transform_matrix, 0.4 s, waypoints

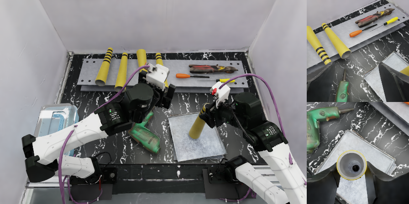R 192 -166 247, 64 59 -49, 68 -74 -1, 35. L 242 5 354, 85 -48 -19, -50 -87 -4, 72. Camera -174 33 940, 51 1 -86, 0 -100 -1
right matrix: 0.370 0.678 0.635 0.192 0.329 -0.735 0.593 -0.166 0.869 -0.010 -0.495 0.247; gripper: 0.035
left matrix: 0.148 -0.498 0.854 0.242 -0.128 -0.866 -0.483 0.005 0.981 -0.037 -0.192 0.354; gripper: 0.072

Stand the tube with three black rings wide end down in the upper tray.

right matrix: 0.357 0.684 0.636 0.188 0.334 -0.729 0.597 -0.170 0.873 -0.001 -0.489 0.238; gripper: 0.000
left gripper: 0.073
